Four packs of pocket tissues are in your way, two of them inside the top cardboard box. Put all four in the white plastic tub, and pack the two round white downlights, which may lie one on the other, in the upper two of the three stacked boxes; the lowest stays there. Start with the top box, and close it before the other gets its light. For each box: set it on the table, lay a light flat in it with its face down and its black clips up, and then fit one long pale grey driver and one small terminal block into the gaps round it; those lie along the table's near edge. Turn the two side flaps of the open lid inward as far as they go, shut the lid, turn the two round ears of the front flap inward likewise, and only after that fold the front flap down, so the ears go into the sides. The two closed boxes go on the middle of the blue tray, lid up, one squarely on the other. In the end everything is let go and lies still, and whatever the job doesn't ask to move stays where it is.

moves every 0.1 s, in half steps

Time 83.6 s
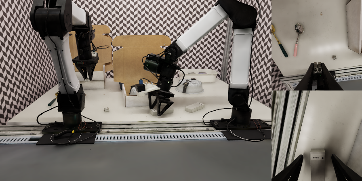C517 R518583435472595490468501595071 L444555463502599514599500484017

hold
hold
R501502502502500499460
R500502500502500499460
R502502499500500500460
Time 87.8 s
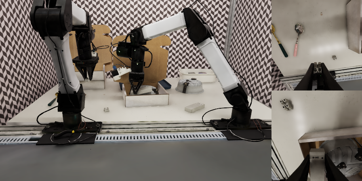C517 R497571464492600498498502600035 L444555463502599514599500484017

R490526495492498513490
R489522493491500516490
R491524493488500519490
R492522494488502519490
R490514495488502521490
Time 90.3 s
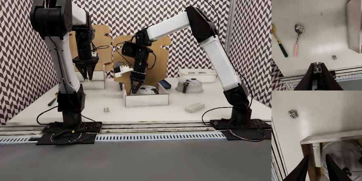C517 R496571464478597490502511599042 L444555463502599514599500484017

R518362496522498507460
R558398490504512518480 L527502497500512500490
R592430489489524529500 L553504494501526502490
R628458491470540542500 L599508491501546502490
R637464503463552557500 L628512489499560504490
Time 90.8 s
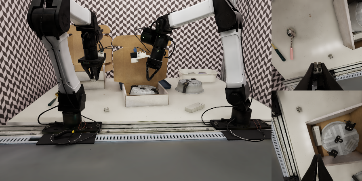C517 R512556464469595492513512598000 L452555462504599514596500471017

R623458512461556569500 L645514491500566506490
R611452514459556576500 L651512500498568507490
R594446539452558576500 L653502514502566506490
R588446558445558574500 L657494525504566505490
R567446589439556568500 L658494527502568506490
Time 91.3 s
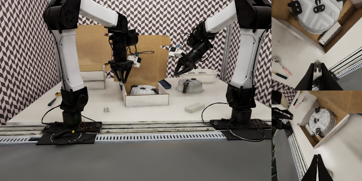C517 R544553473433574495548549573000 L483558460506600507570501429017

R549450604431554562500 L659494529501568508490
R519450621431546552500 L653494527497570510490
R502448626435542544500 L647494521496570512490
R490454610445534536500 L623502512494564513490
R489464589449530530500 L599512505493556515490
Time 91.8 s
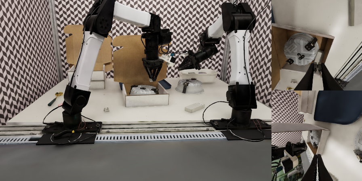C517 R553550501414550499549584525000 L520557469506600504530502405017

R489474559459522523500 L558528497493542515490
R489480542468516518500 L532538493493530515490
R488480521479508514500 L506548487494518513490
R488480508489504510500 L501550491496512508490
R489480504494500508500 L500556494499508504490
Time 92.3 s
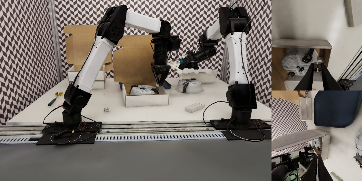C517 R553550508411545500545589507000 L526563469501600501516500401017

R491480503496498508500 L502564495499506504490
R491480503499498509500 L506560498
R491482503501498508500 L511558502
R492486501500498506500 L509556501
R494492500 L508552499
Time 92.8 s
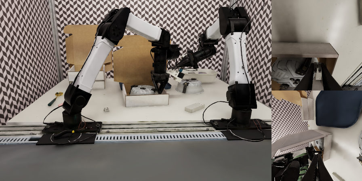C517 R553548508410543500543590505000 L526573468500600500515500401017

R494496500 L506538498
R496500499 L506526498
L503518497
L502518495
L500518494
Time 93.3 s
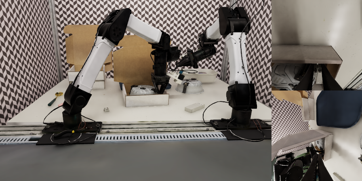C517 R553547508409542499542591505000 L527575469502600501515501401017

L500518494
L497516492
L498510494
L499504496
hold
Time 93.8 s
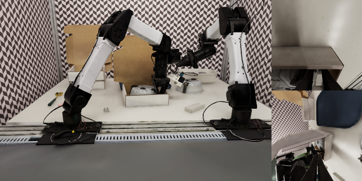C517 R553547508409542499542591505000 L527578468500600500514500401017

hold
hold
L500500500500500500514
L500500500499500498506
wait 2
L499498503
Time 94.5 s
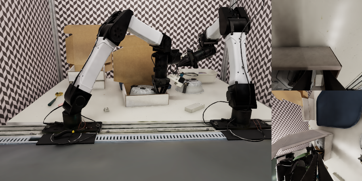C517 R553547508409542499542591505000 L527578468500600500513500401022

L499498503
L499496503
L498470501
L500442500
L499396498
L499358498
L468362488497490491477
L433382473490480482477
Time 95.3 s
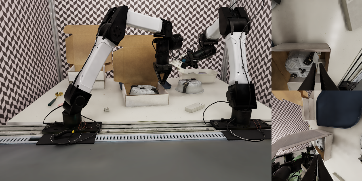C517 R552547508409542499542591505000 L528561469504600502514502401004

L384420452481464464492
L360436452478448442500
L360446456477438423500
L383446469483434410500
L403448483484434406500
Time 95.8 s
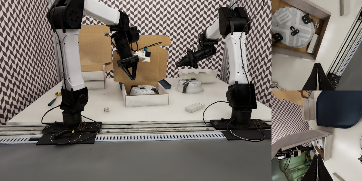C517 R552547508409542499542591505000 L496554459529595494544481412000

L406452493481434405500
L412452520476434407500
L412454539470436409500
L426454574463438413500
L436460596458440417500
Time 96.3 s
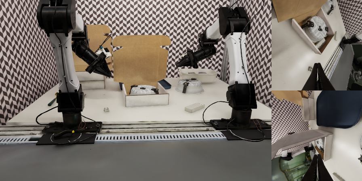C517 R552547508409542499542591505000 L469551465570570510566442452000

L456460617456446429500
L469452634459448438500
L479450622465454449500
L483456608468460456500
L487462579475468466500
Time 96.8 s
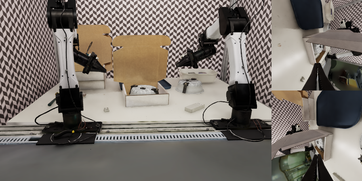C517 R552547508409542499542591505000 L461550489585549519551414496000

L490466561482476472500
L495470535491484480500
L498470524497490484500
L499472515500494487500
L498474513502496489500
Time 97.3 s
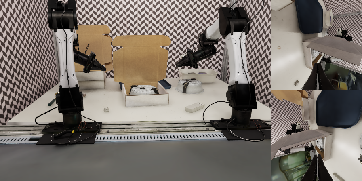C517 R552547508409542499542591505000 L460550493586546522546411506000

L498474513503496490500
L498476511503496490500
L499480509503498490500
L500486506502500493500
L501492502
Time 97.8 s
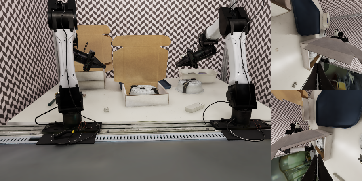C517 R552547508409542499542591505000 L459547495587542524542409505000

hold
L502500495
L501502496
hold
hold
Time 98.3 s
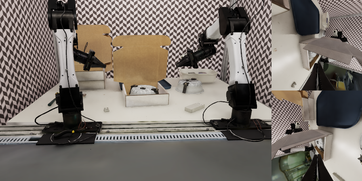C517 R552547508409542499542591505000 L460546495588541524541409506000

hold
hold
hold
R490496525 L500498523
R480492552 L499496545
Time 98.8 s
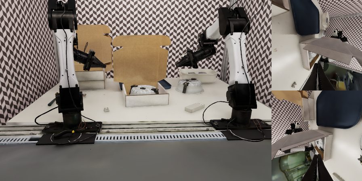C517 R552547510409542499542591506000 L459546497588541524541409505000

R455488565 L522494558
R435486561 L550496552
R420490520 L576498524
R415492494 L586500508
R447498457 L563504474
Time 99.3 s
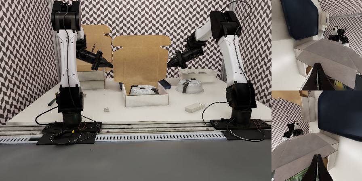C517 R539549515410543496542590504000 L468547502589540521540409507000

R480486437504508501500 L541496454506492504500
R491470438511508502500 L533492456510492505500
R487466445516506503500 L541494466510494505500
R470470468514504504500 L549496489508496506500
R454476482511502502500 L553496505508496506500
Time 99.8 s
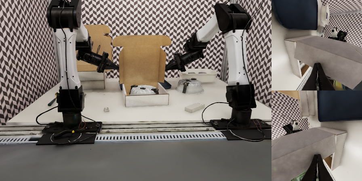C517 R534551500410543496543590501000 L477548491589540521539408509000

R455478499510504503500 L541494515508494506500
R461478505510504503500 L532492518508494506500
R480474509510506503500 L519490517510494505500
R483474506510502503500 L513490512510496505500
R484474502510500505500 L515490507510498505500
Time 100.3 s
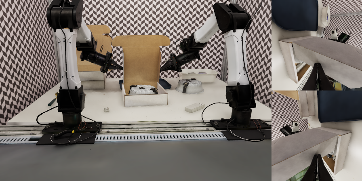C517 R529552500410544498544590500000 L481548493588541523540409511000

R485472499512498504500 L515490505510500505500
R485474499512498504500 L516490503512500504500
R484472497512498504500 L516490503511500502500
R484474497510496505500 L515492501511502502500
R486474496508496506500 L515490501509504501500
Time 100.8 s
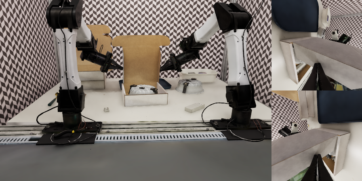C517 R529551500411546500546589501000 L481548493587542525541409511000

R485474495507494508500 L515492501509504501500
R485474495507494508500 L515490501508504499500
R488490479507494508500 L518508485508504499500
R489508463507496508500 L519524470508504499500
R492526446505496507500 L522544454506504500500
R493538439500494506500 L524554447
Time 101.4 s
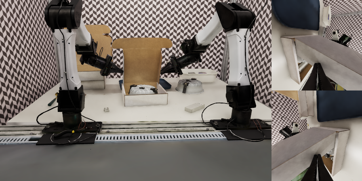C517 R530555495411545502545589503000 L482553488587542525541409510000

R492546446500494506500 L524558453504504501500
R490550453502494506500 L523558462509504501500
R497534467503494508500 L511540477511504500500
R505518479505494509500 L502524487512504498500
R529494492505494509500 L475500494512504498500
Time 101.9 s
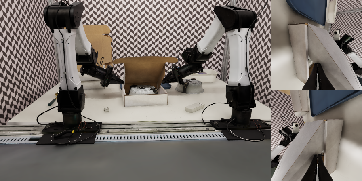C517 R531565488411545501545589503000 L483563481587543524542410510000

R554484498503494508500 L451490492510504499500
R551450506500496506500 L454454497506504498500
R539416516 L468418507504504499500
R509384514 L497390510504506499500
R496372508499496503500 L508380506
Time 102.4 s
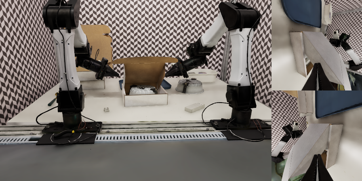C517 R536554492410544502544590507000 L477552484587542526543410505000

R468408492494496494500 L542414498496504506500
R440446479490496484500 L570450495490504514500
R442510461487498475500 L574508481485504524500
R463548460489504468500 L554546479487496530500
R500574468494508466500 L520572478490492533500
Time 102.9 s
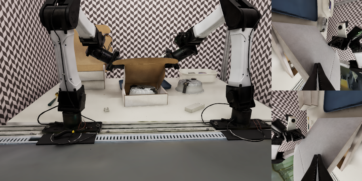C517 R523547486414550494549586511000 L490546480586549516549413505000

R520592467497510467500 L501590472494490532500
R526592476499508473500 L492590477498492526500
R524586485501506478500 L490582484503492522500
R522574497503506484500 L490568497507494514500
R520570502505506490500 L491564503508494512500
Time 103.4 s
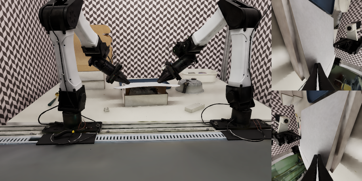C517 R525563478422562494562578508000 L490563473578561514560421510000

R518574504504504492500 L491566505508494510500
R517578507502504493500 L492572507507496508500
R516570509500504494500 L493562509506496506500
R516560509500504494500 L493552509505496507500
R519556506499504490500 L489548504501494510500
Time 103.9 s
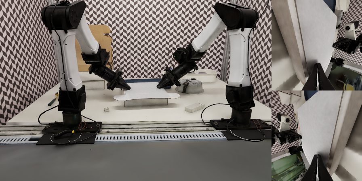C517 R525569478420559495558580512000 L491569473580558516558419506000

R522556503495506487500 L485548501496494514500
R527532499493506486500 L481526494495492515500
R530510496492508484500 L478502491493492515500
R537470489492506482500 L473462484493492515500
R542430485492506482500 L472424480493494515500
